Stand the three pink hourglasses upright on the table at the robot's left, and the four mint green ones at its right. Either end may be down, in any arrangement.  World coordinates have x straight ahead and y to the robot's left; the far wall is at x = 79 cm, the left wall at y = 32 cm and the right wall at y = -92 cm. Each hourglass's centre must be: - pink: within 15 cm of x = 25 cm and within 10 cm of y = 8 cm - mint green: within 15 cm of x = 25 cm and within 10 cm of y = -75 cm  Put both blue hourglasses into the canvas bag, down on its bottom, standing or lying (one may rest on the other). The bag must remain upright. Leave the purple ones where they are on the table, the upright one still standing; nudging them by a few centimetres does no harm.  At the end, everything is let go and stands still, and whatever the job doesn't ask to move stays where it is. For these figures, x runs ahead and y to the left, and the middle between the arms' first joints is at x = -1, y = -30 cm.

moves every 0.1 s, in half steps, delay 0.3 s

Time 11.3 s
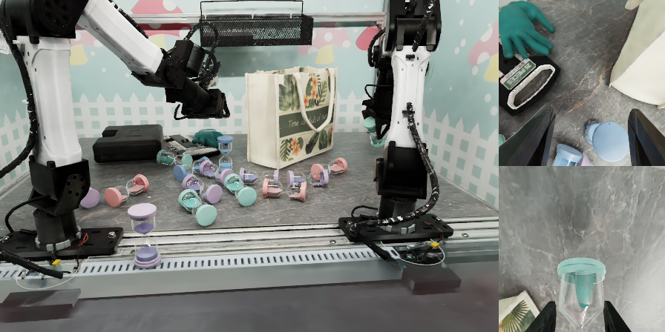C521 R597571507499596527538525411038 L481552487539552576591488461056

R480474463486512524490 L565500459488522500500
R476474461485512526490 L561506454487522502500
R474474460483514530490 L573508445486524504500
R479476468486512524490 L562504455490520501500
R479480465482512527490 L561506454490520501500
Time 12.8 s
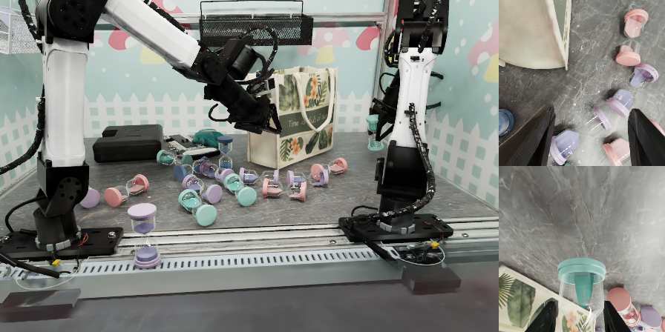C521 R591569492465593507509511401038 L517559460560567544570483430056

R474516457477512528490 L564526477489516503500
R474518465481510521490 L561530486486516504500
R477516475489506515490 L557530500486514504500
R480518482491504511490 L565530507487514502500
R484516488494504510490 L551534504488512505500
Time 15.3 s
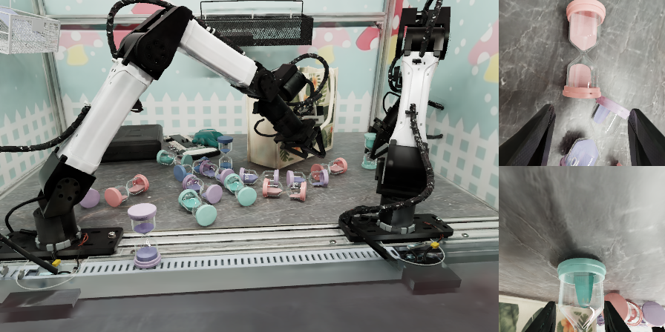C521 R587581487450587502500502400038 L543573461563575519556472422056

hold
hold
hold
R503500499501500498527 L513510510500498500500
R503500502501500498527 L523520520500496500500
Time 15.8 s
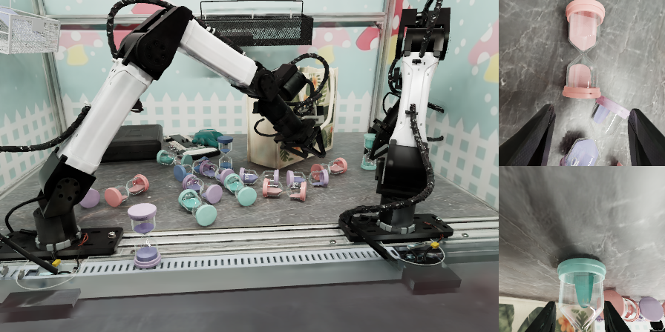C521 R586581485449586499500499400038 L543573461563575519556472422056

R502500501501500498524 L526536519
R500496504 L519548511
R503480506 L513548505
R508466507 L516538509
R512450507 L519522511505496496500
R517442510507500499500 L518514513505494496500
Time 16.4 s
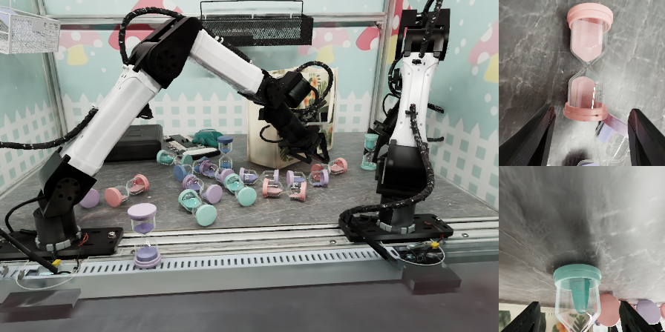C521 R587582484450587497500497400064 L546580464562576518556472422056

R517446507507500499500 L515510511505494496500
R514452503 L509506508504494498500
R511454501506496501500 L507502504
R511456504507496499500 L505500503
R510460506507496499500 L505500503
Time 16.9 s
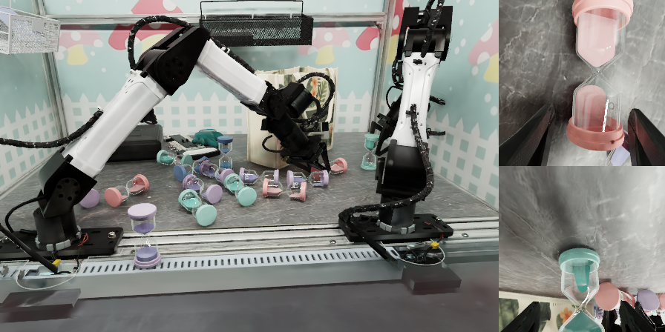C521 R589576485450586497498496400064 L548585465563576519556473422056

R509464505507498499500 L505500503
R509466505507498499500 L504502500
R509466505507498499500 L504502500
R509468505507496499500 L503504499
R508474507507496499500 L500504500
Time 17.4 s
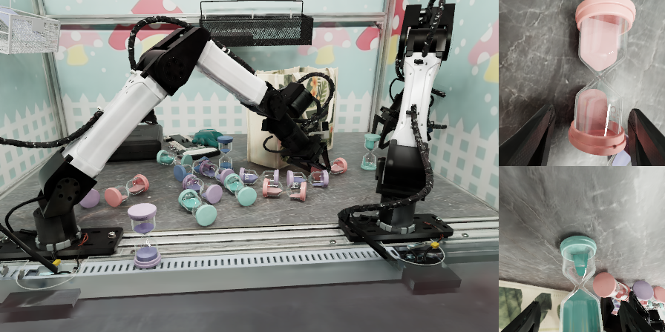C521 R590571485450586497499496400064 L548584466563575521557473423056

R506482506507496499500
R504486505507498499500
R503488506507498499500
R503488506507498499500
R503488506507498499500
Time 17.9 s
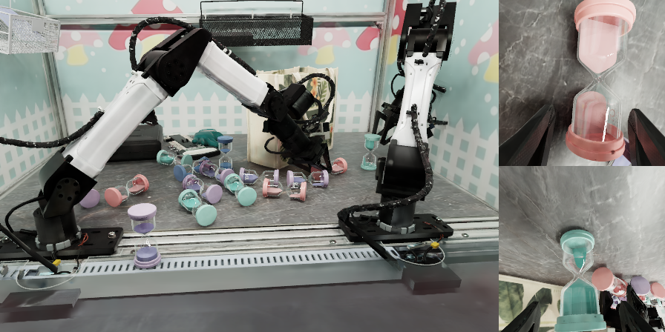C521 R591569485450586497499496400064 L549585466563575521558473423056

R503488506507498499500
R502490505
R500492504
R498492503
R498492503
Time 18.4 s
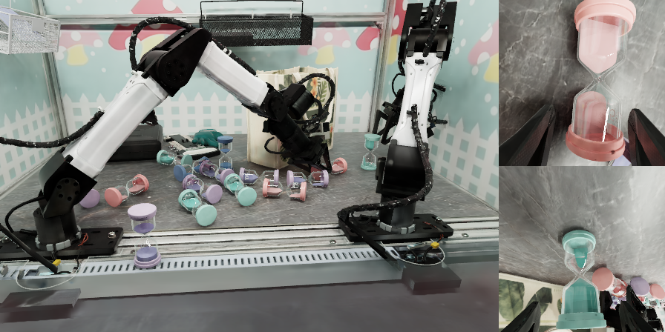C521 R592569485450587498500497400064 L549585466563575521558473423056

R498492503
R498492503
R499494502
R499494502
R500494500
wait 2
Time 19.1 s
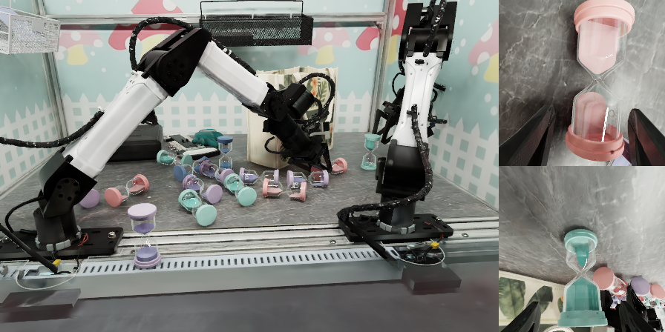C521 R592568485450586498500498400064 L549585466563575521558473423056

hold
hold
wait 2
L499500497500500500460
L501500498500500500460
L500500500500500500460
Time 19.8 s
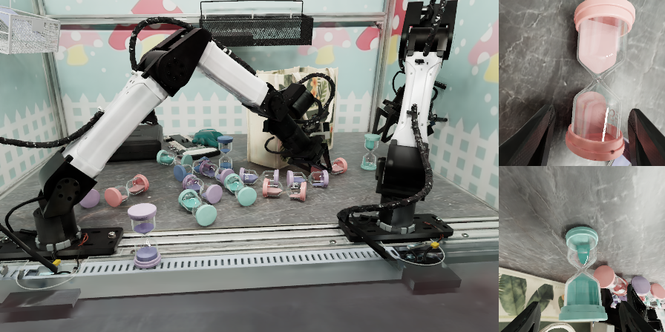C521 R591567485450587499500499400064 L549585466563575521558473423056

L500500500500500500460
L498500499500500500460
hold
hold
hold
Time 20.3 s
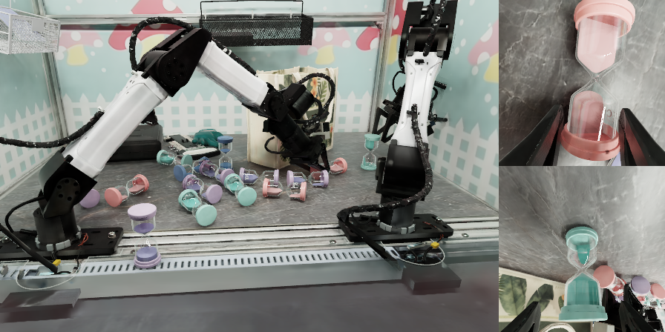C521 R591567485450587499500499400064 L549585466563575521558473423042

hold
L500480500
L500462500
L500434500
L500408500
L498388495503502499490
L495376484505502498490
L470364460509508508490
L449360441513512517490
L430376442515516522490
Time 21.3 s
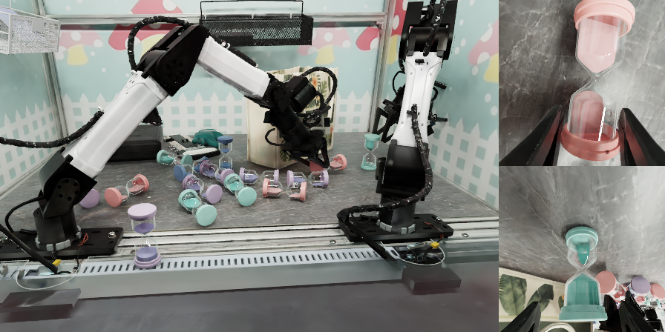C521 R592567485450587499500499400064 L547579465559579519559473424042

L417402453514518524490
L405436465511516529490
L421470473508512526490
L416486478505512528490
L406486483505512528490
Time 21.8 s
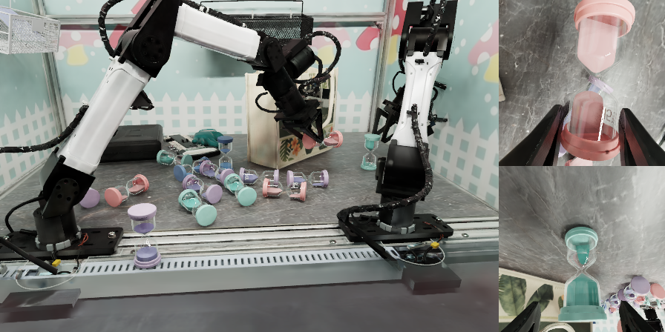C521 R591567485450587499500499400064 L538559455552583518555483418042

L393474485507514529490
L415466491509512521490
L415462491510512519490
L411468491509514521490
L395476486506516526490
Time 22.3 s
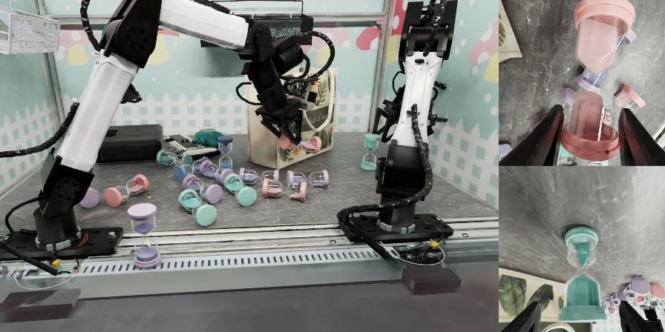C521 R591567485450587499500499400064 L523560452537592515552493415042

L414478493506512522490
L412478494505512524490
L408480492504514525490
L392482487502516529490
L409482490503512523490
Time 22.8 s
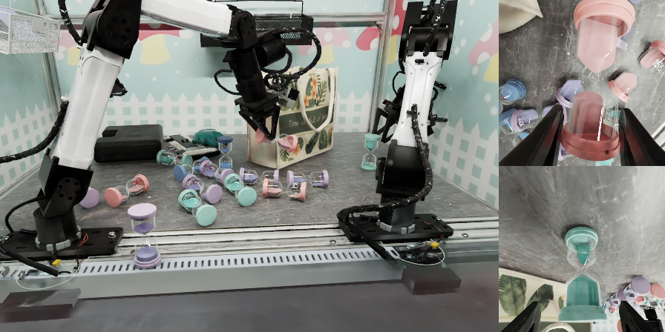C521 R591567485450587499500499400064 L511557451528595515547500412042

L409480490502514524490
L407480489503516527490
L394482488501516531490
L409484490501512526490
L405482490501514526490
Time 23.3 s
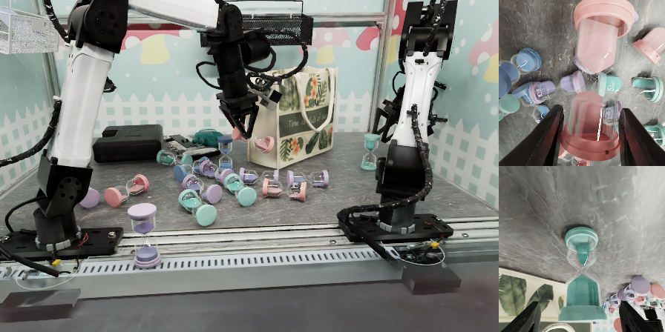C521 R591567485450587499500499400064 L496556451515598513539506408042

L402482490500516528490
L389484490499516534490
L406482491499514527490
L406482491498514529490
L403482489496516532490
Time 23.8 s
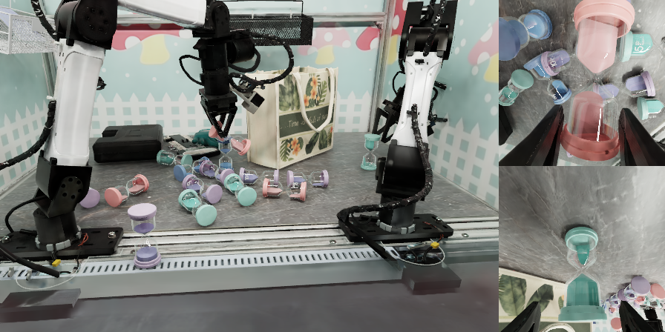C521 R591567485450587499500499400064 L480555451501599513532511406042

L390482488495518536490
L380482489495518541490
L377480490495518541490
L383478491493518540490
L382476493492520542490
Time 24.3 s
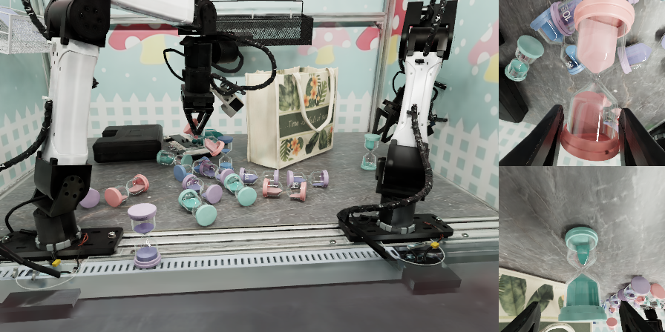C521 R591567485450587499500499400064 L465554453486598511524515404042

L382476493491520543490
L389478490490518542490
L388476491489518544490
L387476493488520546490
L394476493488518541490
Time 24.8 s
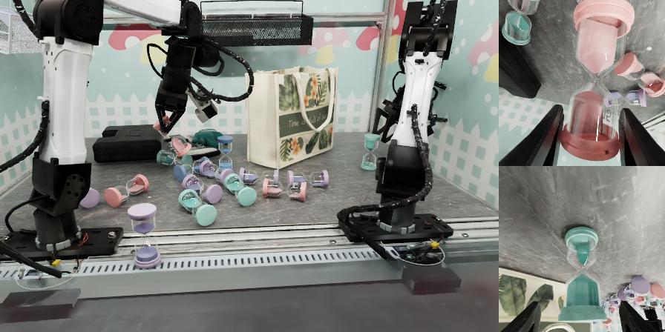C521 R591567485450587499500499400064 L447553455467594511513516402042

L391476493486518545490
L390476495485518547490
L402476495487518543490
L400486498486518545490
L401494504485518547490
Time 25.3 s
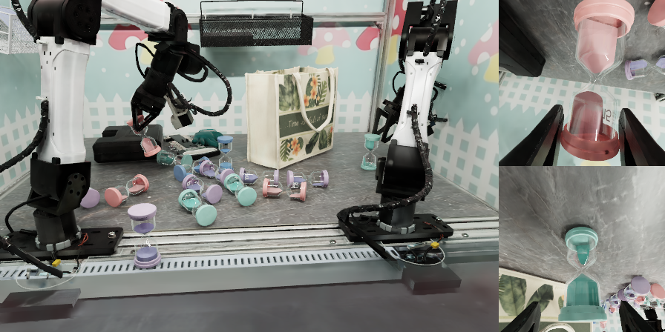C521 R591567485450587499500499400064 L430553458449585509503512401042

L413494503488516541490
L426516504490514538490
L442534504490512534490
L451544502490510529490
L459538504491508525490
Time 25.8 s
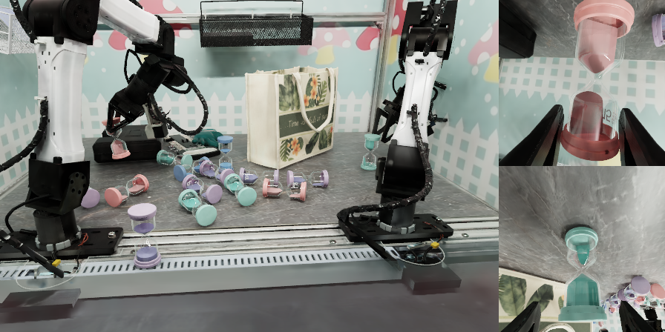C521 R591567485450587499500499400064 L415555460433574508494506400042

L469532503494508519490
L477526501496506516490
L481522496495504513490
L483520493493504512490
L483512490492502514490
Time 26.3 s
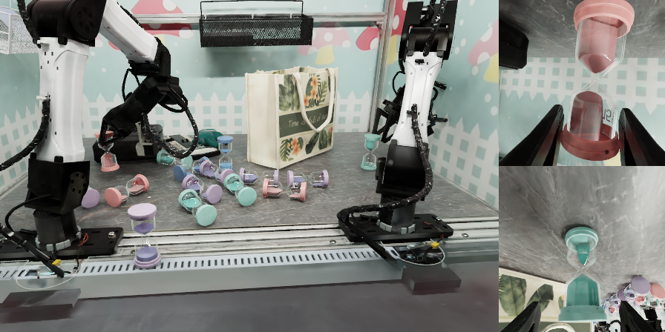C521 R591567485450587499500499400064 L411564461428569509491504401042

L482510487490502513490
L482510487490502513490
L481512485490502513490
L480514482490502513490
L479508484490502513490
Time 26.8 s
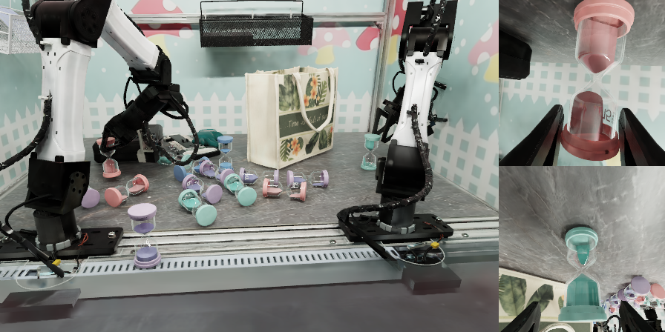C521 R591567485450587499500499400064 L411568462428568510490505401042

L481502485490502513490
L481498485490502513490
L481496485490502513490
L482496483490502513490
L480496482490502513490
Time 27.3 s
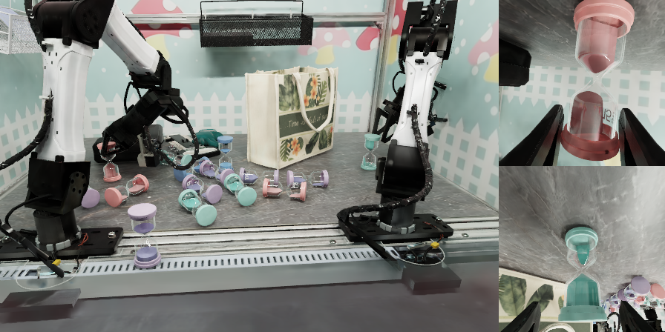C521 R591567485450587499500499400064 L411570462428568511490505401042

L484496484489502512490
L486496488491502508490
L493496492493502505490
L497496494
L498498495
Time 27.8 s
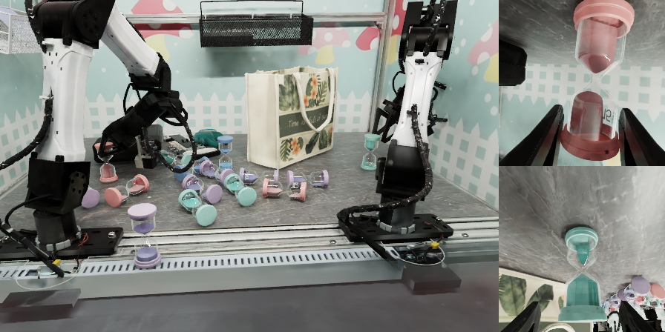C521 R591567485450587499500499400064 L409570461425565509489502401042

hold
hold
hold
hold
hold
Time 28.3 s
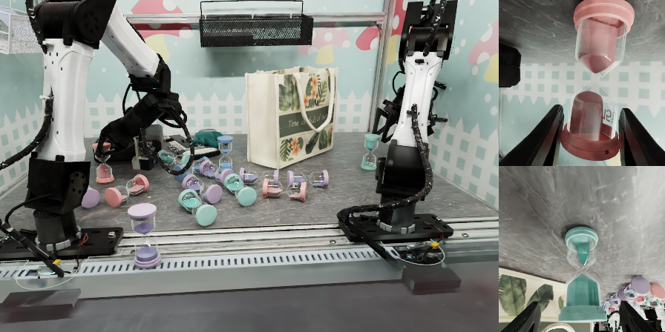C521 R591567485450587499500499400064 L408570460424564508489499401042

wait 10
R494486499503498499500 L501500503503500499523
R488470498506494497500 L501502503503500499523
R481454494511490497500 L501502503503500499521
R475436491516486495500 L502504504
R466416487523480492500 L510492503
R456406484527476492500 L518480501
R454414483525476493500 L521474500
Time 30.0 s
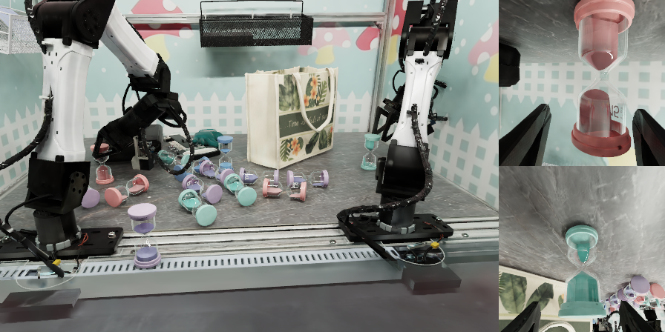C521 R591565485451587501502502400064 L408570460424565508489499401064

R446410481529470493500 L530454501
R439406482532466493500 L539440499
R429400483537462491500 L541418493507496495500
R424394484542460491500 L538404485511496493500
R423396486544460491500 L519398474521494487500
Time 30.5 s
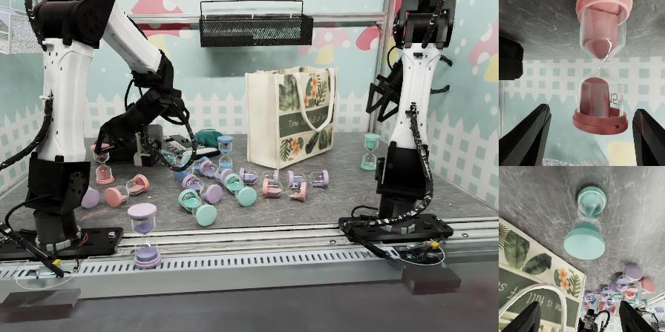C521 R583549483455589509517518403064 L411565460424564509488500401064

R423398491544460491500 L504400468529494482500
R420402496544458491500 L492406466534494480500
R419402497544458491500 L492412470537496480500
R414408497544456491500 L492420473537498480500
R413410495544456491500 L493426475537498480500
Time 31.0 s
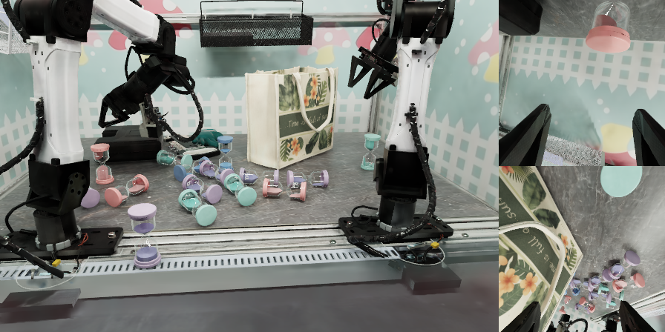C521 R569532480458589518541536417064 L415545457428567521489518402064

R413418495543458490495 L498456487522498485500
R419424497541460489495 L504482498510498490500
R439440502533470491500 L509504508
R440446505533470491500 L512508511
R433450505534468489500 L512508511
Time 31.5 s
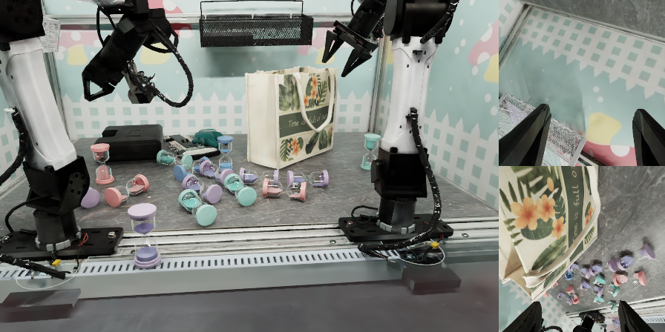C521 R551518477456587524564549440059 L412530452435567535492540409064

R439454507531472490500 L512508511
R429456508534468492500 L512506511
R428458514534468492500 L508502509
R435466518532472493500 L505498507
R425468522534470492500 L502498504
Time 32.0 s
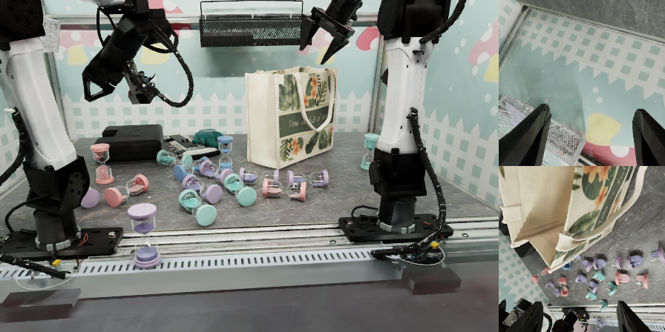C521 R537512475455586526576552461059 L413531452435568534492538408064

R421478526534468492500 L502498504
R426484529532472493500
R419488530532470493500
R416488530533468494500
R420488531533470494500
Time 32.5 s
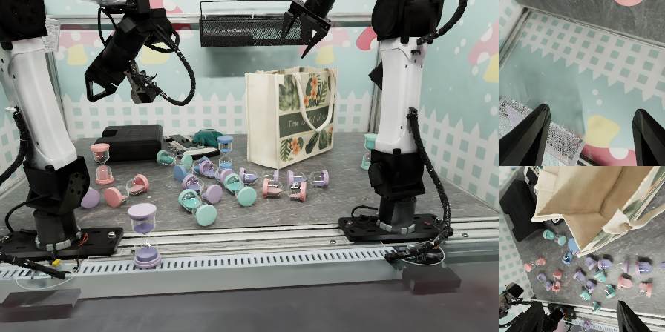C521 R525509473454585527584551481059 L413531453436569534493539408064

R417496533533468494500
R416504535533468494500
R418504534532470495500
R416512535532468495500
R415522537531468494500
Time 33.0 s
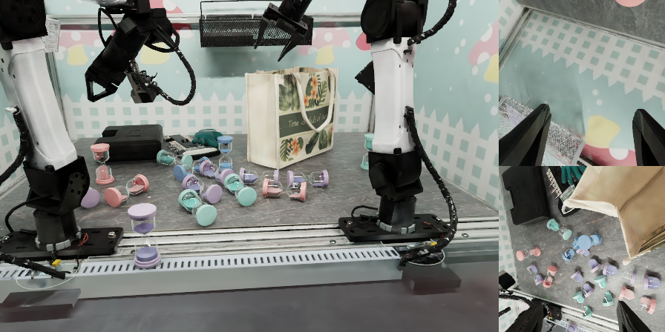C521 R510512474454585526589546506059 L413531453436569535493540408064

R417528536529468493500
R416542535527468492500
R416546535527466492500
R417546533527466492500
R414548534526466494500
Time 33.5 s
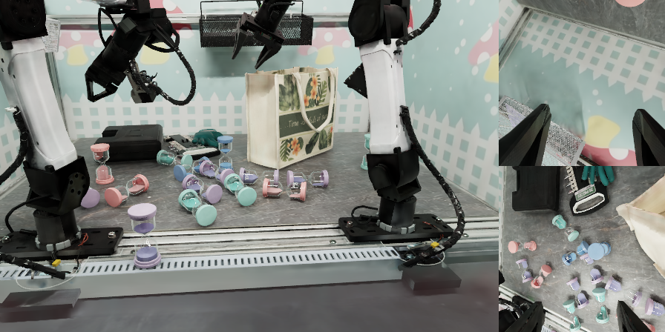C521 R496519475454585526588538529059 L413531453436569535493540408064

R417552533526466494500
R419556530526466494500
R419558530526464494500
R418562527526464494500
R418562527526464494500
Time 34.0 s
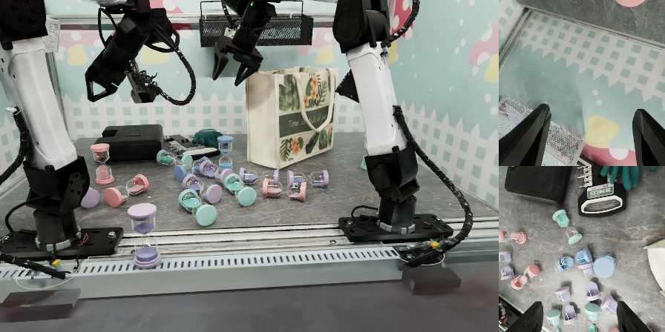C521 R484531477456587523582529549059 L413531453436569535493540408064

R438544524522474498500
R439544523522474498500
R439550523523472499500
R429564520524468498500
R438558516519472499500
